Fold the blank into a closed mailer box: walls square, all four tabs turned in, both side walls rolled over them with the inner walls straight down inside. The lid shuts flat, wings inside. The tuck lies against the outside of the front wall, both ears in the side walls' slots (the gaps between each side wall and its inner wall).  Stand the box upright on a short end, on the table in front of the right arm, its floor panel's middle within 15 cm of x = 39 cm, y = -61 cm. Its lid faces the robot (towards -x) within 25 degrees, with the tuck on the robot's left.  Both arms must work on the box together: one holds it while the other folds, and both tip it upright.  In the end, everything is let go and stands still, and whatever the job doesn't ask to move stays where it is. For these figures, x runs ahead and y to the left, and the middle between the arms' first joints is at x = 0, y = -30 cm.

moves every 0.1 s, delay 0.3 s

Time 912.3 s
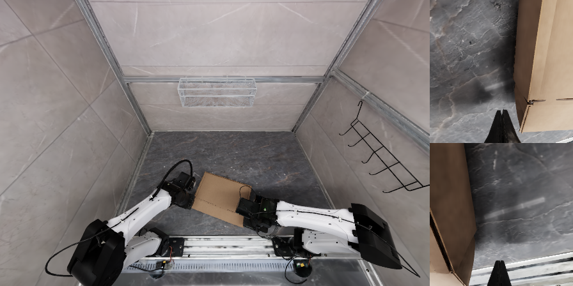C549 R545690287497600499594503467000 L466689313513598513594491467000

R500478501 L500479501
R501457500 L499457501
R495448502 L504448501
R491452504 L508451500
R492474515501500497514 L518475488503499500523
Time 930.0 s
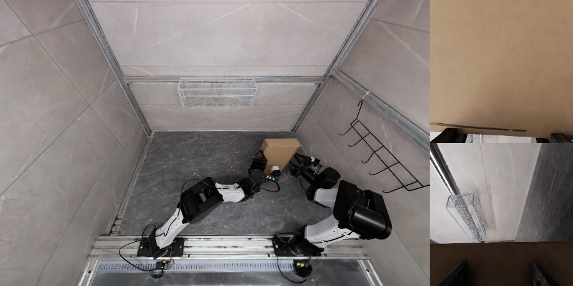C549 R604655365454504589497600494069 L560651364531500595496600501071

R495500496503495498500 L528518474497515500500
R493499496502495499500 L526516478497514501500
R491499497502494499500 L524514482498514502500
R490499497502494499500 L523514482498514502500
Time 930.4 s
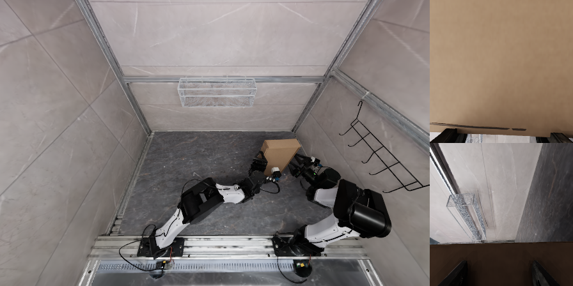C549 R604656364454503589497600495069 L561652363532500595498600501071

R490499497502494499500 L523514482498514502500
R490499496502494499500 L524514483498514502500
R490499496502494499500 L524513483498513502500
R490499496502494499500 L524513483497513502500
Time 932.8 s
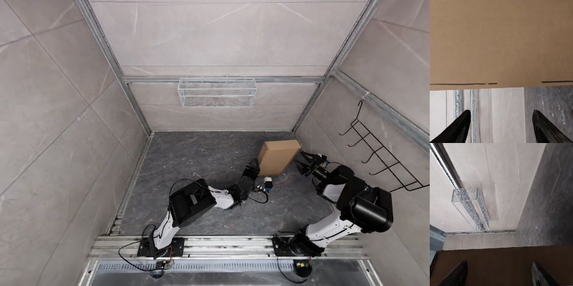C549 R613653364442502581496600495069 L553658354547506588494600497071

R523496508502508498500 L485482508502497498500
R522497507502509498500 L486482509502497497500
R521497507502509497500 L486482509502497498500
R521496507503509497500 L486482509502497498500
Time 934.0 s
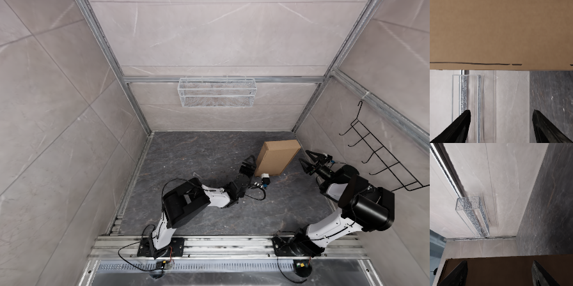C549 R620652366447501585497600496069 L549652356545502589497600499071

hold
hold
hold
hold
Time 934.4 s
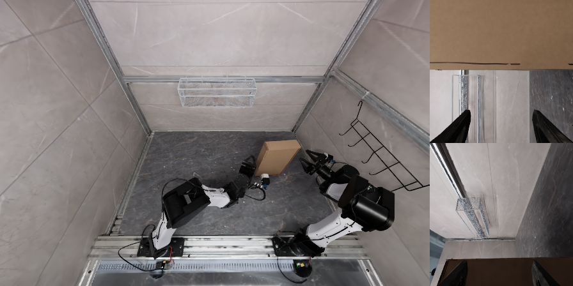C549 R621652366448501585498600498069 L548652356545502589497600499071

hold
hold
hold
hold
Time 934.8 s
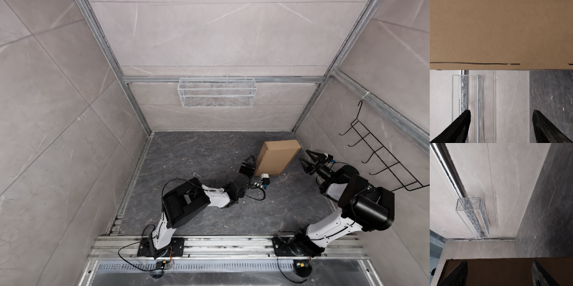C549 R621652366448501585498600498069 L548652356545502589497600499071

hold
hold
hold
hold
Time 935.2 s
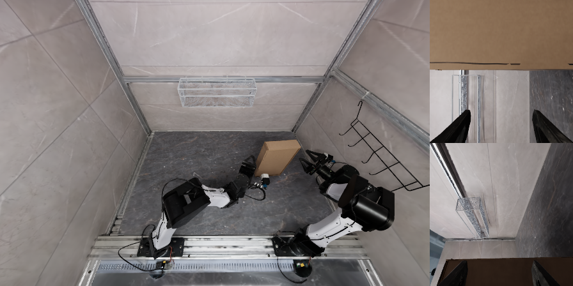C549 R621652366448501585498600498069 L548652356545502589497600499071

hold
hold
hold
hold
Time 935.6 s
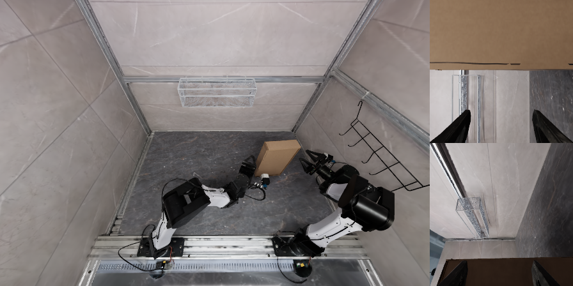C549 R621652366448501585498600498069 L548652356545502589497600499071

done
